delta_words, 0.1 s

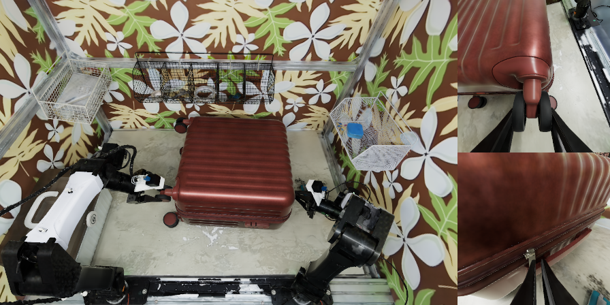R 260 781 415, -81 21 55, 56 0 83, 7. L -226 691 373, 72 69 11, -6 21 -98, 46. Camera 899, 1 79 62, 100 -1 0

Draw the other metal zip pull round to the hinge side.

R right 4 down 6 away 43 tipnear 1 ccw 2 close 5 L close 11
